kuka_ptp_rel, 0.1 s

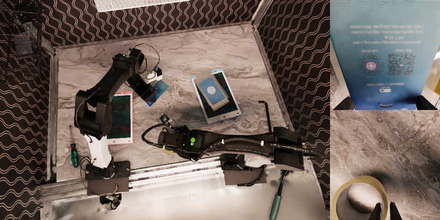R joints 78 88 58 -42 21 38, 129 -1 93, 41 20 -89, 57 -82 7, 12. L joints -22 118 92 -70 27 32, 318 99 81, -24 -38 -89, -73 -53 42, 75. Camera -25 36 918, 31 -1 -95, -7 -100 -2

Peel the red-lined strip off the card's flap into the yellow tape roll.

R: PTP_REL {A1 -2.31, A2 0.02, A3 0.45, A4 0.48, A5 -0.14, A6 -2.96}
R: GRIP(19.3)
L: GRIP(64.7)
